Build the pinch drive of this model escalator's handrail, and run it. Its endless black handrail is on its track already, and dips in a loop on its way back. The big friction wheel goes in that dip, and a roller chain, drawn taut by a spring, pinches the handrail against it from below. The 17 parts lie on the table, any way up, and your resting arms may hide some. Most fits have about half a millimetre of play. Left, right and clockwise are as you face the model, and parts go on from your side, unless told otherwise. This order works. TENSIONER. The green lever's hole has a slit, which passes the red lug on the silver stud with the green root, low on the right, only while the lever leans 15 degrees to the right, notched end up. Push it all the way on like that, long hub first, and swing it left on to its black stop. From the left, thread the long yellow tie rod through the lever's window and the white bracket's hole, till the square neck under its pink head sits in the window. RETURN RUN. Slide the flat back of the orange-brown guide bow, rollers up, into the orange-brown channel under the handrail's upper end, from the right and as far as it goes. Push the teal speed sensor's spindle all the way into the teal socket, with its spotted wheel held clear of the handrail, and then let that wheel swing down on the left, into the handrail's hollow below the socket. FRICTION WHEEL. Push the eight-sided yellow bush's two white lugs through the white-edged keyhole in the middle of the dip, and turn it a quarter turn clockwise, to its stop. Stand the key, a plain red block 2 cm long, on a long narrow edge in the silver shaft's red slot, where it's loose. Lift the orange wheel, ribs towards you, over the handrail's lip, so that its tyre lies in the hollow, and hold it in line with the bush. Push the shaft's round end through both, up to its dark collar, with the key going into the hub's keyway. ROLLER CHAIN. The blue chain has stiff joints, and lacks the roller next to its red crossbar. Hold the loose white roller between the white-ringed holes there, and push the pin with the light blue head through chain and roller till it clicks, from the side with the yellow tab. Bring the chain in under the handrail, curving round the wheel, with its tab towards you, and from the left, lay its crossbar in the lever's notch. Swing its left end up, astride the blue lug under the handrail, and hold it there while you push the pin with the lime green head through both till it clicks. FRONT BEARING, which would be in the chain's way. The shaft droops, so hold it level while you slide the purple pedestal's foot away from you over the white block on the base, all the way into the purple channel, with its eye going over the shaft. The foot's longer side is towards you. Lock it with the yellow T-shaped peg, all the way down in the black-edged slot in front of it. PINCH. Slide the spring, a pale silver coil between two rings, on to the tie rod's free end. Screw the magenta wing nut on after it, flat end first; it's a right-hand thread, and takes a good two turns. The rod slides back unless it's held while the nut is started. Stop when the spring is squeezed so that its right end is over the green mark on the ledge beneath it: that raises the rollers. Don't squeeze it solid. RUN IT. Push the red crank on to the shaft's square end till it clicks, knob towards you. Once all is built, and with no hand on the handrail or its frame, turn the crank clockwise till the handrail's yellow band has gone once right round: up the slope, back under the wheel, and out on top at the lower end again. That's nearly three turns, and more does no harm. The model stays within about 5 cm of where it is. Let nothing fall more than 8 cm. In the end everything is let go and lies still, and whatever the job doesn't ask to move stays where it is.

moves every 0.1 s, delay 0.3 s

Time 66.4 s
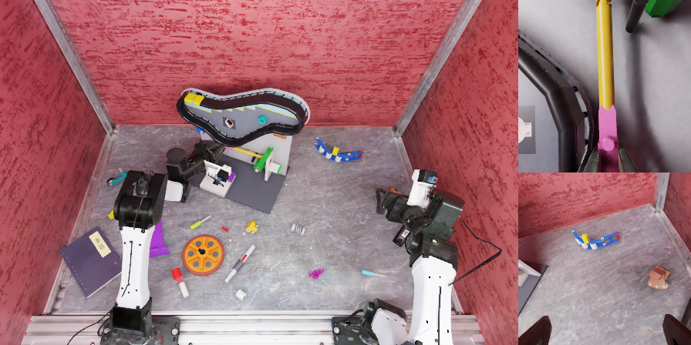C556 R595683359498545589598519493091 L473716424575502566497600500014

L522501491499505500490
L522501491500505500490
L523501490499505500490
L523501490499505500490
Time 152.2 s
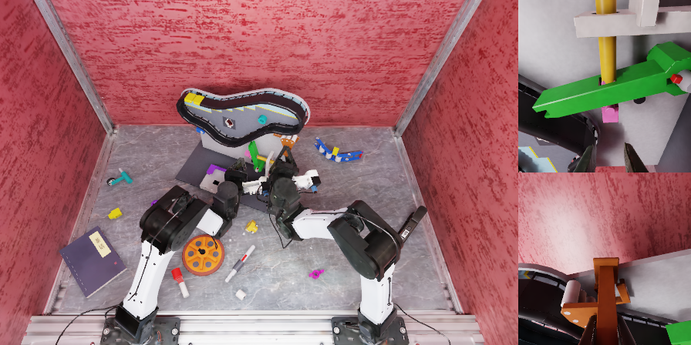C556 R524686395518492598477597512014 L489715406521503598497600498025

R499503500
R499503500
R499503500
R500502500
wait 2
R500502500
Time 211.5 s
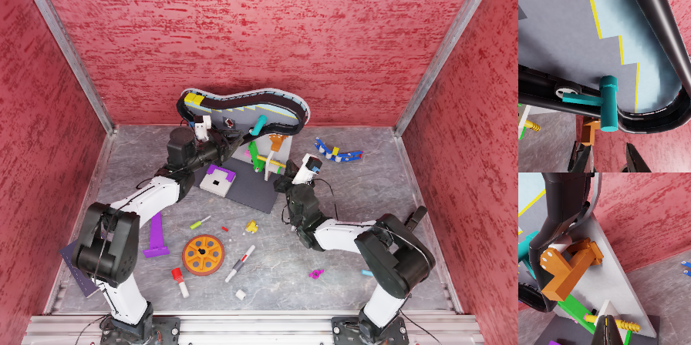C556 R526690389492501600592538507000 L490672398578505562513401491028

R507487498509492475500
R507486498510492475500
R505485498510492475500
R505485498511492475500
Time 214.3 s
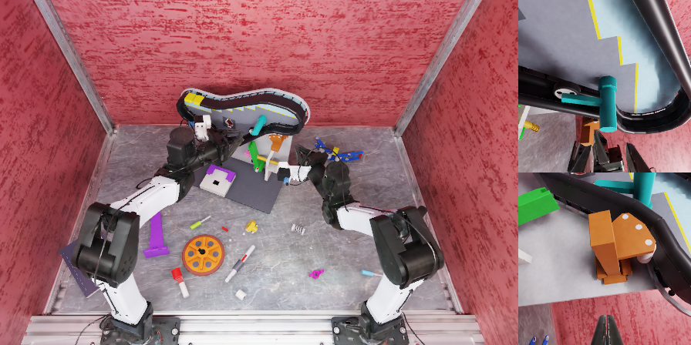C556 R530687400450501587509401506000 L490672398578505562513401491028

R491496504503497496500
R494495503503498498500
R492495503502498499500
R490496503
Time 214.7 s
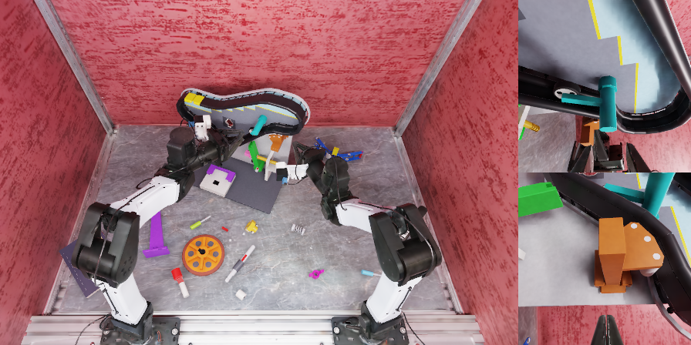C556 R529686402448501586499400501000 L490672398578505562513401491028

R488495503
R491495502
R494496501
R498496501
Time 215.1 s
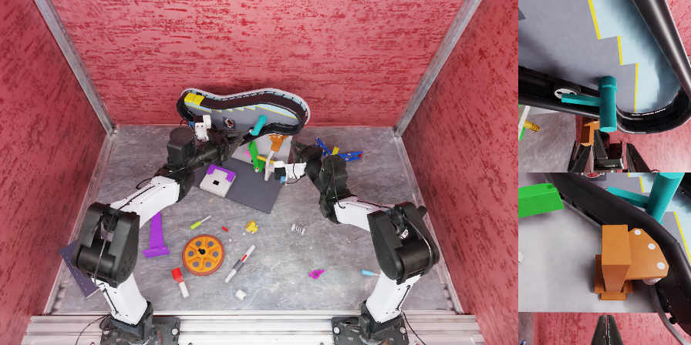C556 R527686403448502585496400500000 L490672398578505562513401491028

R499495502
R499495502
R499495502
R499496501
R499496500
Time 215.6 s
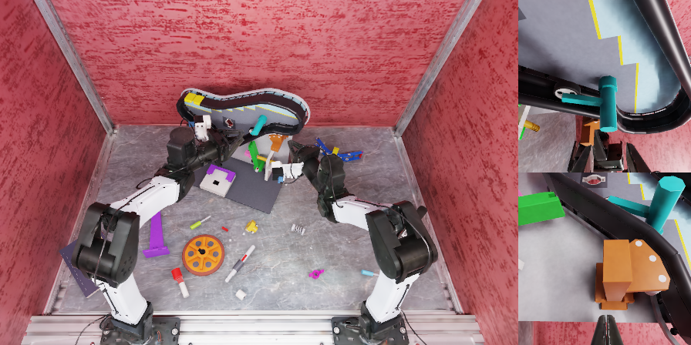C556 R525686403446502584496400500000 L490672398578505562513401491028

R500496500
R500496500
R500497500
R500497500
R500497500
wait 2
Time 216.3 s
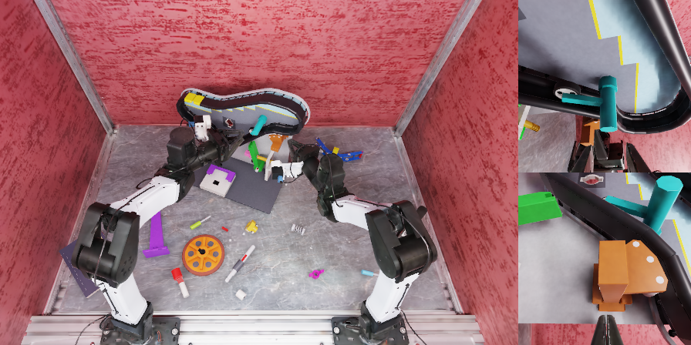C556 R525686403446501584496400499000 L490672398578505562513401491028

hold
R498500500
R497499500
R496500501
R497501502
R498502502
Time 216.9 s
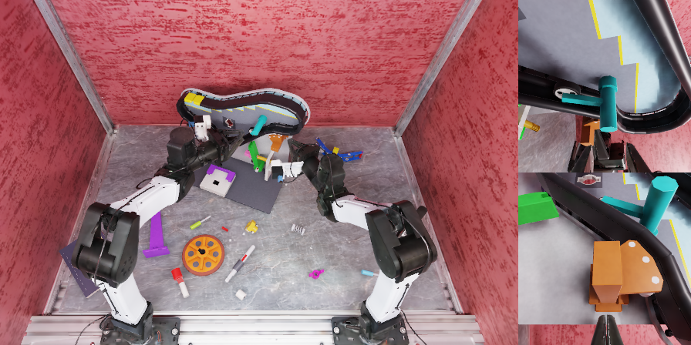C556 R524685403446500584497400499000 L490672398578505562513401491028

R499502502
R499502501
R498503501
R498503501
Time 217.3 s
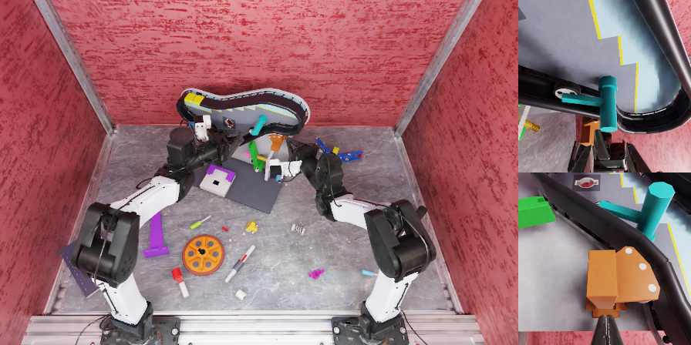C556 R523685403446500584497400498000 L490672398578505562513401491028

R498504502
R498503502
R498504502
R496503500499499500500
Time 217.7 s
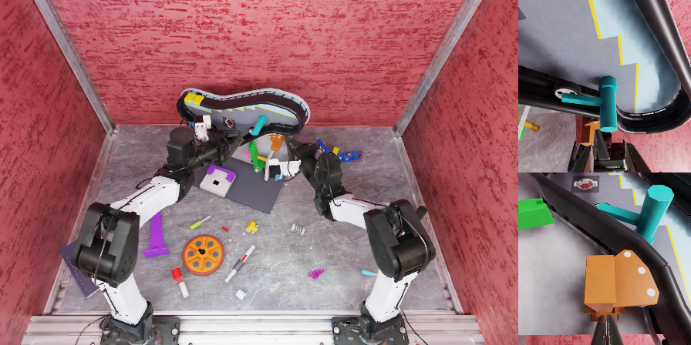C556 R523684404446500584497400498000 L490672398578505562513401491028

R494504499
R492503499499498500500
R490502498
R492502499
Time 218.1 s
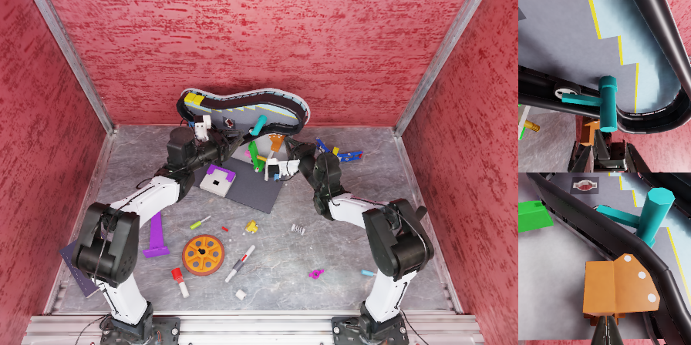C556 R522684404446499584497400498000 L490672398578505562513401491028

R491503498499497500500
R488502497499496500500
R488502497499495500500
R486502496499495500500
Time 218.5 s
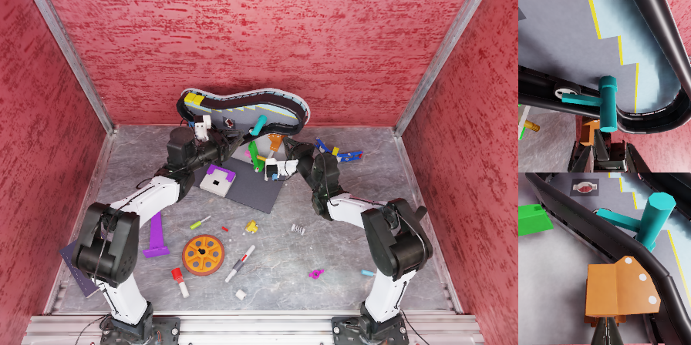C556 R521684404446499584498400498000 L490672398578505562513401491028

R485502496500495500500
R484502496500495499500
R483502496500494499500
R483502496499494499500
R483502495499494499500
R500500500500500500500
hold
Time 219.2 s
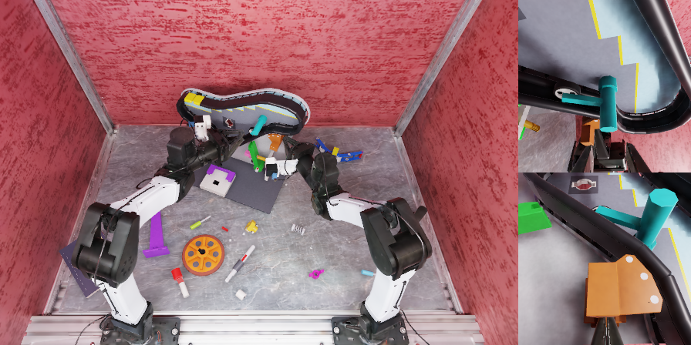C556 R521684405447499585498400498000 L490672398578505562513401491028

hold
R498500499
R502501498
R505501497
R508502497
R508502497
R509502494499498499500
R511504493
R513505492498498498500
R511502493
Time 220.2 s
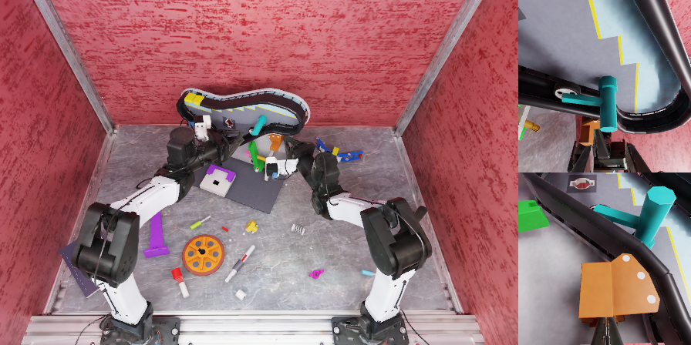C556 R521684405447498585498400497000 L490672398578505562513401491028

R508498493
R506497493
R506498494
R506499494
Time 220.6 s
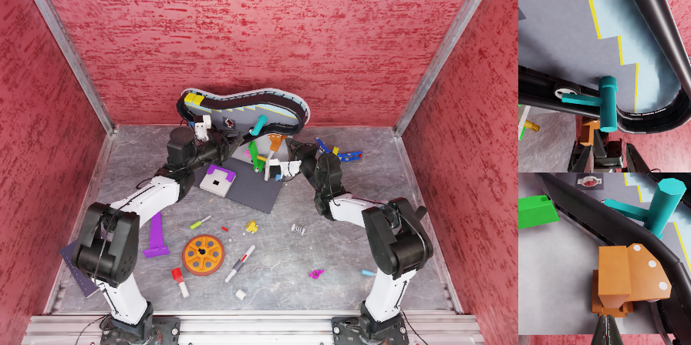C556 R523686404446500584498400499000 L490672398578505562513401491028

R506499494
R505498496
R503499498
R502502499
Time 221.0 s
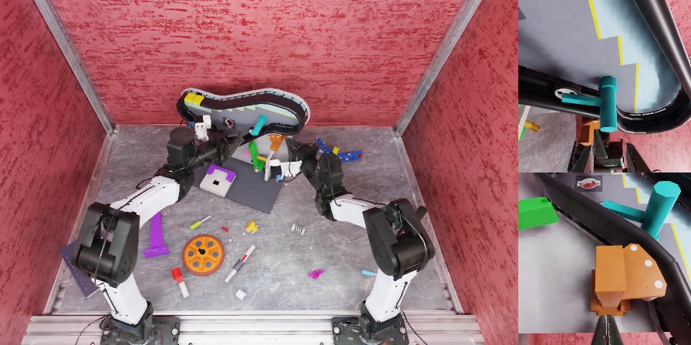C556 R524686404445500584498400498000 L490672398578505562513401491028

R501505500
R500504500
hold
hold
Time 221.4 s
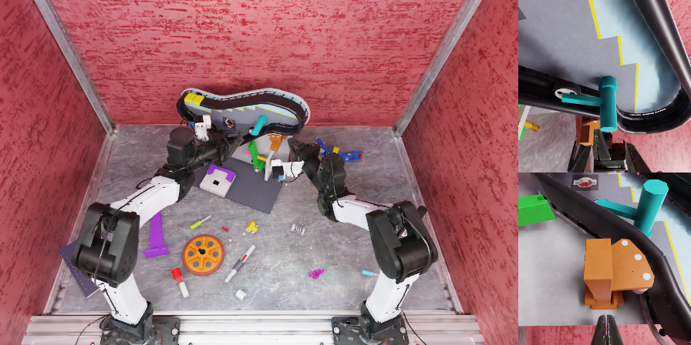C556 R525684403445500584498400498000 L490672398578505562513401491028

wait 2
R507501488499500501500
R514502476
R507508470493497506500
R496509473489494511500
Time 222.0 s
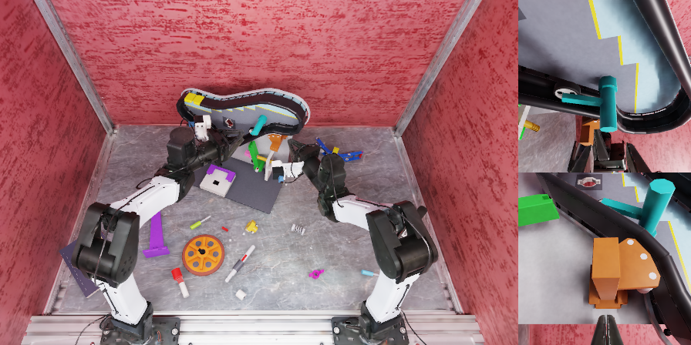C556 R525685402445501584497400499000 L490672398578505562513401491028

R486514478484493515540
R483523479480493516540
R479526478477493516540
R479526477477493516538
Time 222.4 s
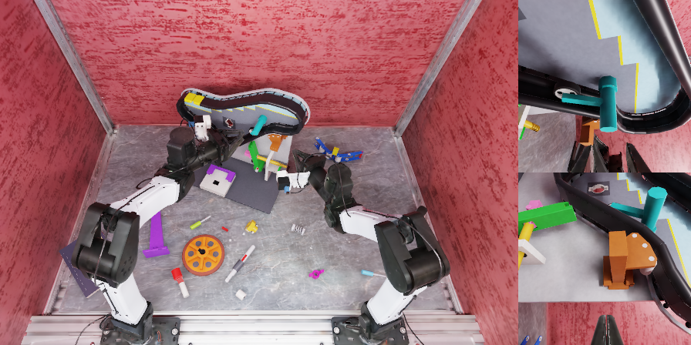C556 R528688394444505583501400506007 L490672398578505562513401491028

R480524477476494516529
R481524477476494516512
R482524476475495516500
R482525475474496515500
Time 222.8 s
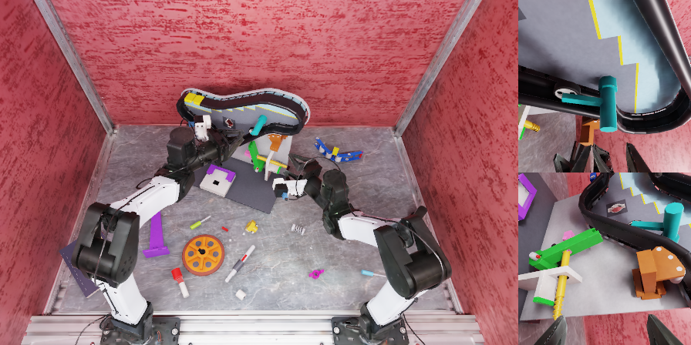C556 R524695388439512578511404524065 L490672398578505562513401491028

R483525473474496515500
R483524472474497515500
R485525472473498514500
R485524472473498513500
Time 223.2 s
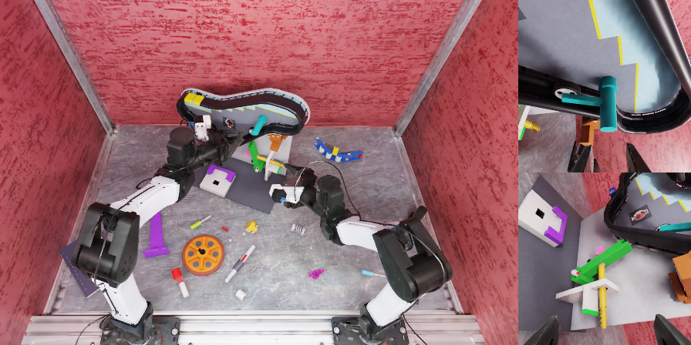C556 R519702381433522571523415548077 L490672398578505562513401491028

R486523471473498513500
R487523470472499512500
R488524468472500512500
R488522468472500511500
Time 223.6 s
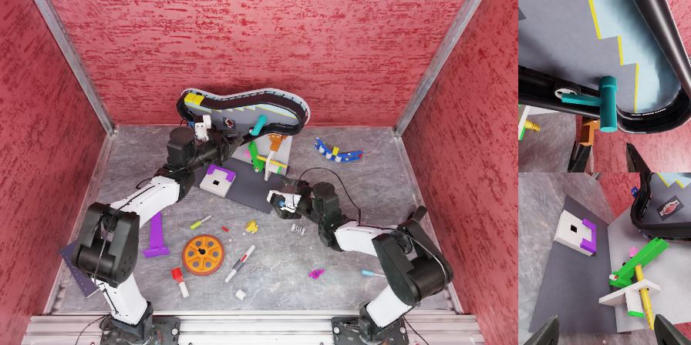C556 R516708374429529564530430565077 L490672398578505562513401491028

R489523467471501510500
R490522468471501510500
R490522467471502509500
R491522468472502508500
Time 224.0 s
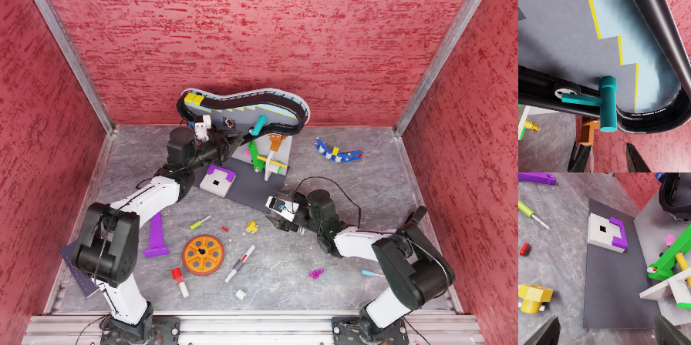C556 R513715366426537556536452580077 L490672398578505562513401491028

R492516476479501506500
R492514480481501505500
R491513483483501505500
R492512485486501504500
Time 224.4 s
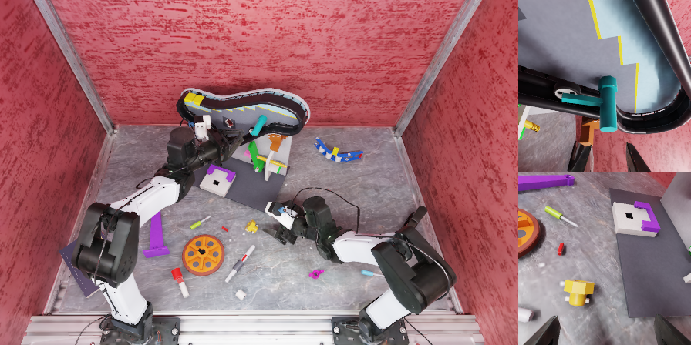C556 R511721357424545547540476588077 L490672398578505562513401491028

R491513490489500503500
R490514494492500501500
R489514497494500501500
R488510500496500501500
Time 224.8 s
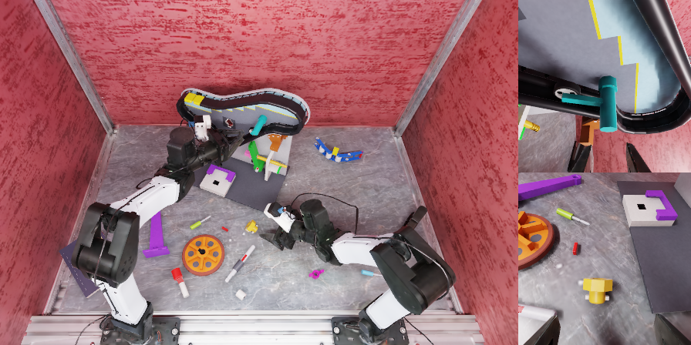C556 R510723353422548541543491590077 L490672398578505562513401491028

R488506504
R487504507
R486502508
R489499508
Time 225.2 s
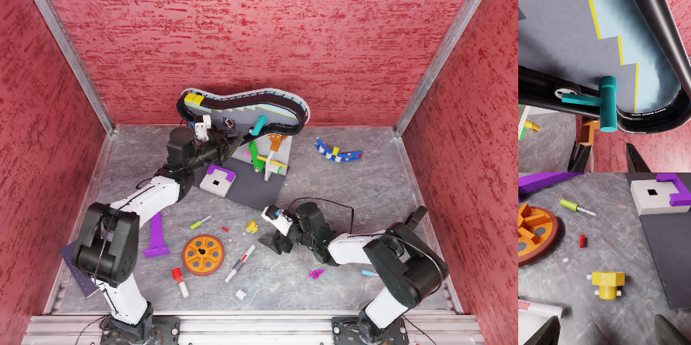C556 R508727351423551538542497591077 L490672398578505562513401491028

R491498507
R493497506
R493498506
R493498506
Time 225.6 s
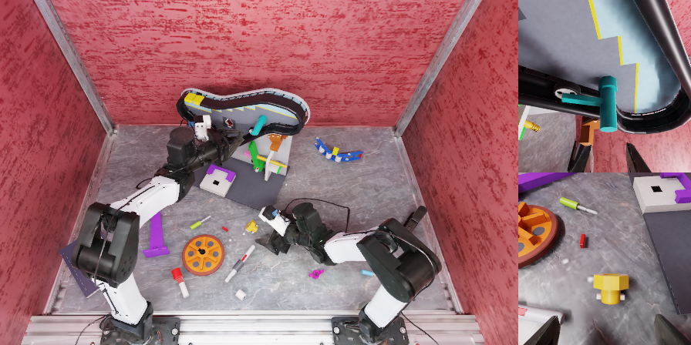C556 R507729352423551537542498591077 L490672398578505562513401491028

R493498506
R494499504
R497499502
hold
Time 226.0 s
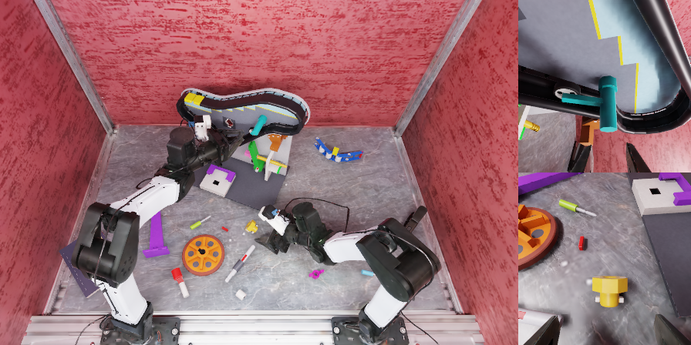C556 R506729352423551538543498590077 L490672398578505562513401491028

hold
hold
R498502501
R496504502
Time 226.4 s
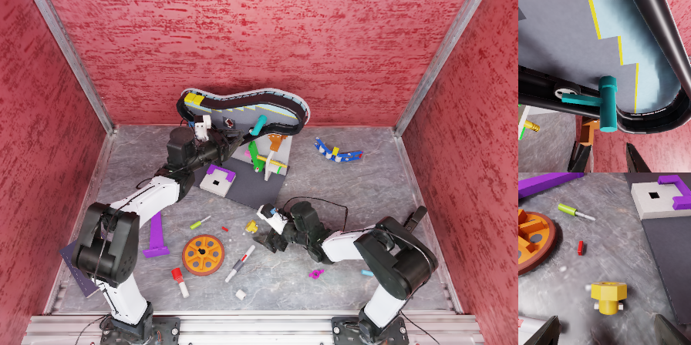C556 R505728353422550538543498590077 L490672398578505562513401491028

R493507504500501500500
R492507504500502500500
R490508506500503500500
R489509508500504501500
R488509509500504501500
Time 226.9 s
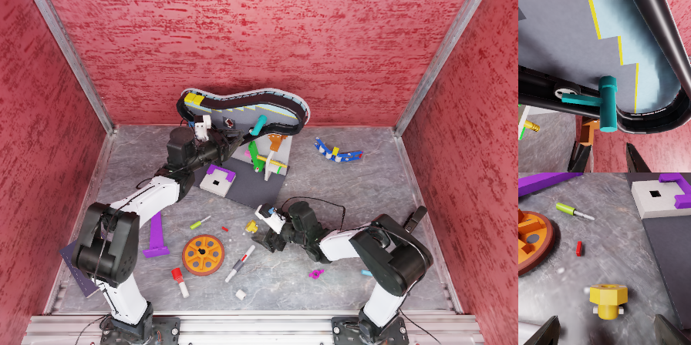C556 R504729354422550538543498590077 L490672398578505562513401491028

R489508509501503501500
R491505508
R494501506
R496501505
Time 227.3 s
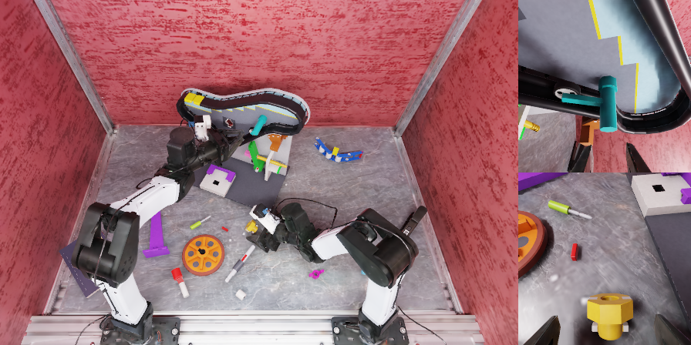C556 R499734355424551540546499589077 L490672398578505562513401491028

R495502504
R494504504
R494505503
R495505502
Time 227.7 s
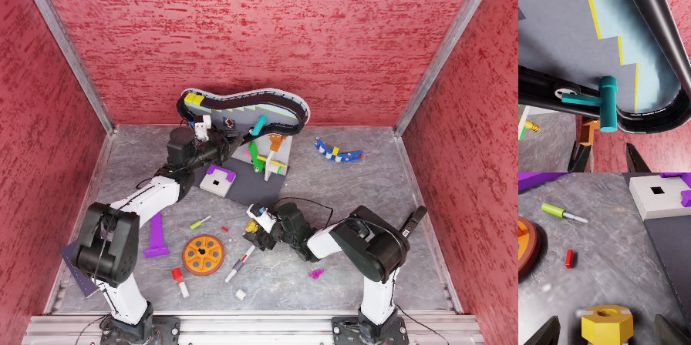C556 R497735357424550542547498588077 L490672398578505562513401491028

R497503501
R499502500
hold
hold
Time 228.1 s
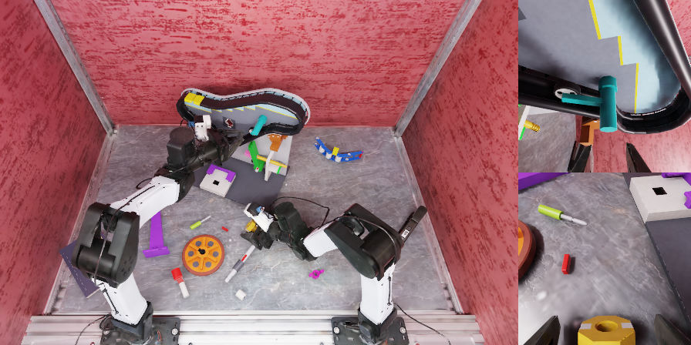C556 R495736359424550542547498588077 L490672398578505562513401491028

R500501500499500499460
R500501500499500499460
R501501499499500499460
R502503498499500499462
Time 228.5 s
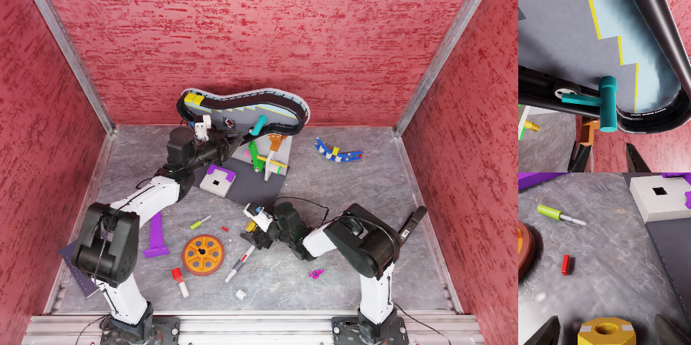C556 R495736359424550542547498588077 L490672398578505562513401491028

R502503498499500499463
R502503498499500499464
R502503498499500499464
R502503498
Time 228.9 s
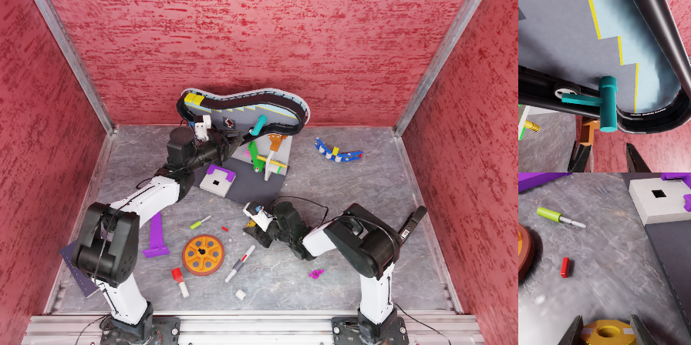C556 R495736359424549542547498588037 L490672398578505562513401491028

R502503498
R502503498
R501502498
R501503498
R502503498
R502502498
R502502498
R501502498
R501502498
R501502498
R501502498
R501502498
R501502498
R501502498
R501502498
R501502499
R501502499
R501502499
R501502499
R501502499
R501502499
R501502499
R501502499
R501502499
R500487501 L503504491504501507540
R500472502 L506509483507503513540
R499472503 L506509483507503512522
R495457509505499503490 L504509480508503513500
R492444514510498506490 L505510479508503514500
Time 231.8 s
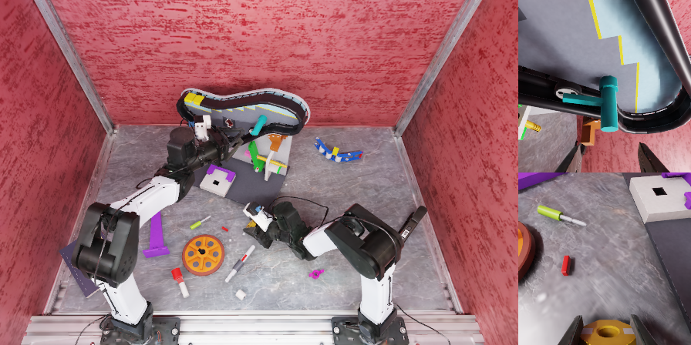C556 R496736358425552541547498588037 L490672398578506562515402490057

R489433518513497508490 L505513478508503515500
R486432524521492511490 L504514475510504518500
R485438527526488511490 L503517472511505520500
R488450528530486510490 L502520469512506522500
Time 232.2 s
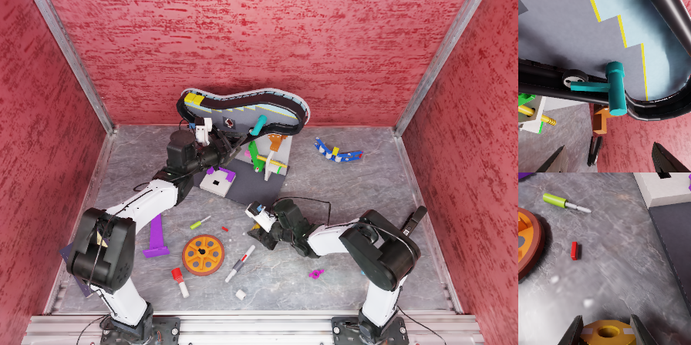C556 R498732355428558538547501588037 L491674394579511561526405483068

R486450528533485511490 L502522468512507523500
R485448528537484512490 L501524468513508524500
R486451527538484512490 L500525467513509524500
R489453524539485511490 L499526466512510524500
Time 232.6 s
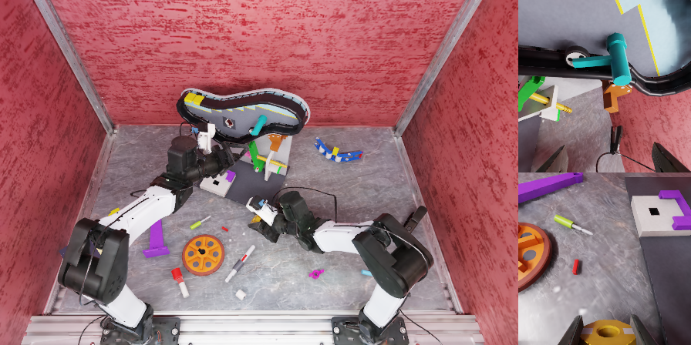C556 R498724358424553538541493591037 L491677387579517559539412474068

R491453522539485510490 L498526466512511523500
R493454519539486509490 L497526466512511523500
R495455517540486509490 L497527465512512523500
R497457515540487508490 L497527466512513522500
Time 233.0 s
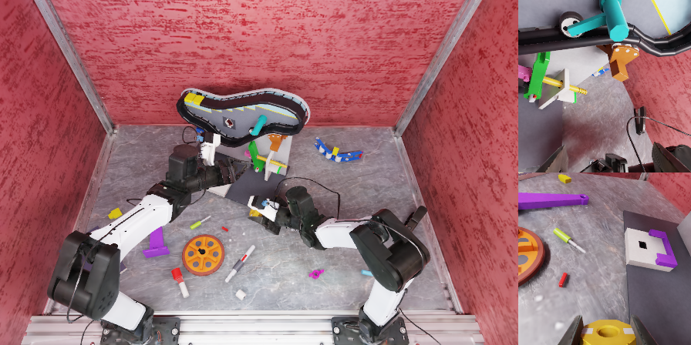C556 R498719362416539537527471592037 L491683377579529554555427459068

R499459513539488507490 L497526468511513521500
R498461510532491507490 L497521476508510516500
R498463509530492507490 L500521479506509514500
R498465508529493507490 L502521482506508512500
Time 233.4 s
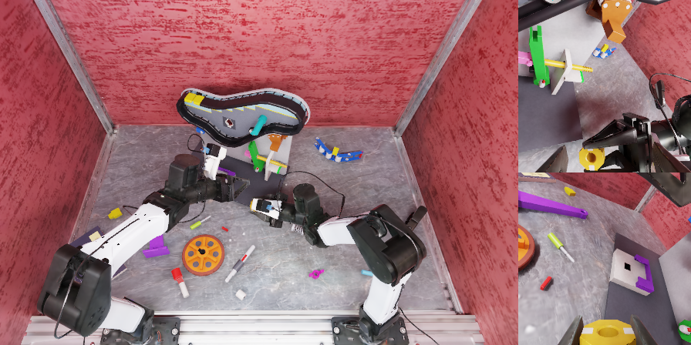C556 R498715365411528536519452586037 L491688369578537550562442446068

R499469508525494506490 L503519484504507510500
R499471508522496506490 L505516490503505507500
R499471508519497506490 L506511495502503505500
R499473507517497506490 L508511497501502503500
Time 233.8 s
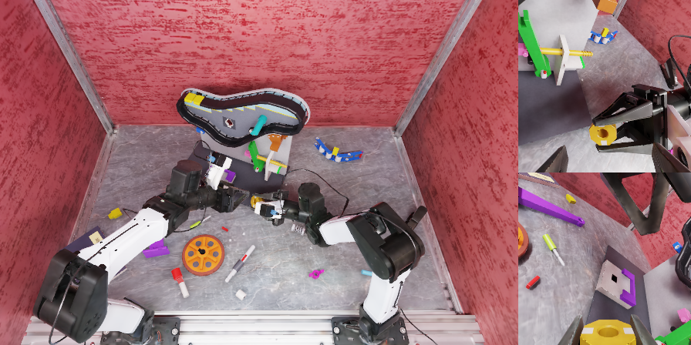C556 R499712366408520533513435575037 L490694364577544546564456436068

R500475507516498505490 L509512499
R500476507515498505490 L510513501
R499477507515498505490 L510512502
R499477508514498506490 L509509501
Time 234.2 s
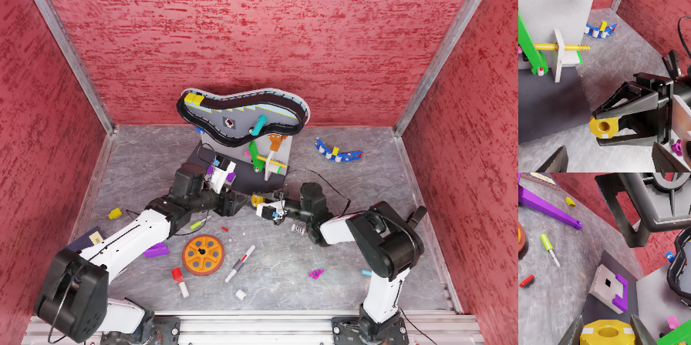C556 R499710366407516531511429570037 L492695363576546545564460434068

R499477508513499506490 L506506500
R499477508513499506490 L505503500
R499476508512500505490 L504503499
R499478507511500505490 L504504499
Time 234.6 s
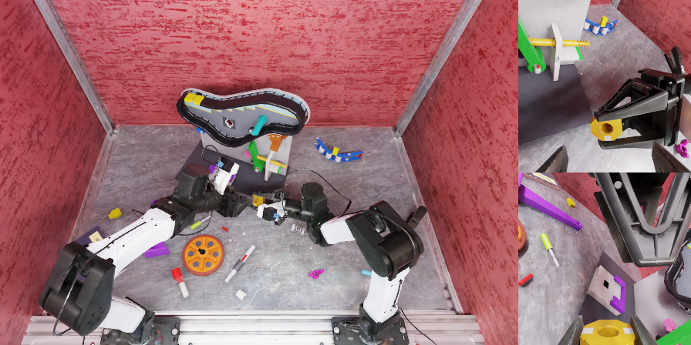C556 R500710366406516531510427568037 L493698363576547545564460434068

R498481506509500504490 L504504499
R498483505508500504490 L503504499
R498487504506500503490 L502503499
R499492503503500502490 L501502499
